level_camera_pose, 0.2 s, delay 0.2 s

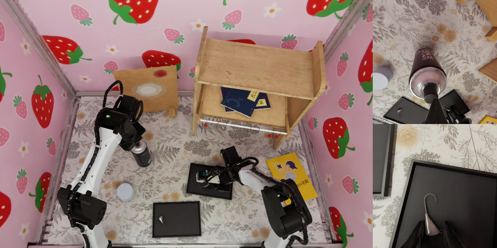R 98 1067 279, -57 82 -4, -4 2 100, 30. L -192 867 394, 6 98 19, 68 -18 71, 0. Camera 1085, 0 88 47, 100 0 0
R524767320443582496496502600030 L452717348506598519568482571000

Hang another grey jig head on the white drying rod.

R524767320443582497497502600000 L452717348506598520568481571000
